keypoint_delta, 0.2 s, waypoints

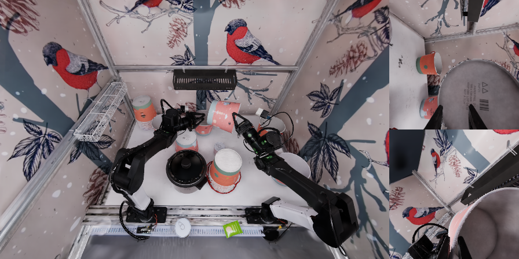R 184 454 482, -52 -32 79, 45 69 57, 8. L 40 546 564, 88 5 47, 10 -99 -8, 27. Camera 849, 0 75 66, 100 0 0

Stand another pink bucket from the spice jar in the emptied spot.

R538495513492547513495536505 L519515499501501499500510497
